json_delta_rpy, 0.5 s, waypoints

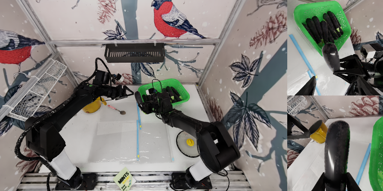R 387 -42 182, 52 77 -38, 56 -64 -53, 31. L 410 35 255, 29 -78 -56, -32 -63 71, 68. Camera -52 -58 795, 64 0 -77, -1 -100 -1

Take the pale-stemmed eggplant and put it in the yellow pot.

{"right": {"position": {"x": -7.9, "y": 20.1, "z": 16.0}, "rotation": {"roll": 7.6, "pitch": -4.9, "yaw": -0.4}, "grip": 0.30}, "left": {"position": {"x": 2.1, "y": 10.0, "z": 6.0}, "rotation": {"roll": -1.4, "pitch": 2.7, "yaw": 0.3}}}
